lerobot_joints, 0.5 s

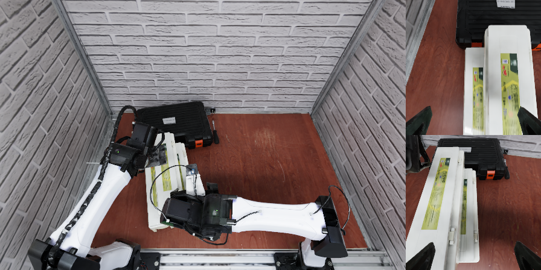R joints 83 104 98 -59 49 59, 180 88 241, 78 17 -61, 21 -98 0, 97. L joints -17 71 73 -61 -17 -26, 300 260 238, 56 13 -82, 22 -97 0, 97. Camera -111 63 885, 62 -1 -78, 0 -100 1
{"right_j1.pos": 82.8, "right_j2.pos": 104.5, "right_j3.pos": 98.0, "right_j4.pos": -59.1, "right_j5.pos": 48.9, "right_j6.pos": 58.8, "right_grip.pos": 99, "left_j1.pos": -17.3, "left_j2.pos": 71.1, "left_j3.pos": 73.3, "left_j4.pos": -61.0, "left_j5.pos": -16.9, "left_j6.pos": -26.1, "left_grip.pos": 100}

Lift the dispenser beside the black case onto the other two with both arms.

{"right_j1.pos": 82.8, "right_j2.pos": 104.9, "right_j3.pos": 98.4, "right_j4.pos": -59.4, "right_j5.pos": 48.8, "right_j6.pos": 59.0, "right_grip.pos": 100, "left_j1.pos": -17.3, "left_j2.pos": 71.1, "left_j3.pos": 73.3, "left_j4.pos": -60.8, "left_j5.pos": -16.8, "left_j6.pos": -26.1, "left_grip.pos": 100}
